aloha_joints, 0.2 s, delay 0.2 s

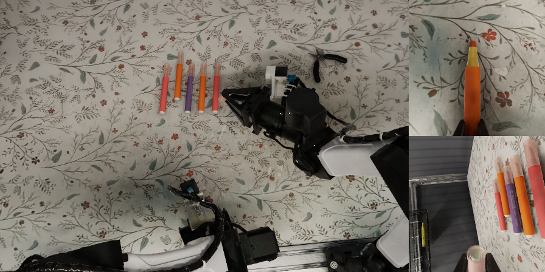R joints 29 107 35 56 -21 85, 364 -30 107, 61 75 -25, -19 -18 -97, 14. L joints -82 104 55 -48 -31 -101, 124 55 25, 50 17 -85, 31 -95 -1, 14. Camera 50 46 849, 30 -2 -96, -9 -100 -1
[-1.424, 1.813, 0.962, -0.834, -0.545, -1.766, 0.14, 0.501, 1.861, 0.612, 0.977, -0.367, 1.491, 0.14]

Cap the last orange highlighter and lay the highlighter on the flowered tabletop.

[-1.200, 1.644, 1.040, -0.920, -0.323, -1.312, 0.00, 0.501, 1.861, 0.612, 0.973, -0.367, 1.491, 0.00]
